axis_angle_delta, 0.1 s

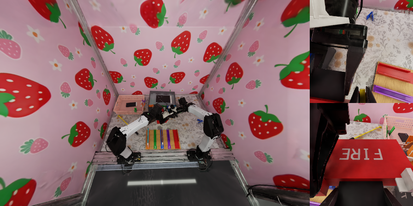R 327 -46 175, -10 92 -37, 99 13 4, 60. L 268 -40 198, 22 -74 -63, -96 -26 -3, 10. Camera -119 87 893, 63 -2 -77, -3 -100 0

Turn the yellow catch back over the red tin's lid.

right position: -2.7 -0.1 0.0; rotation: 0.12 0.61 0.79 5.9; gripper: 1.9
left position: -2.5 -0.4 0.0; rotation: -0.07 0.19 -0.98 7.9; gripper: 0.0
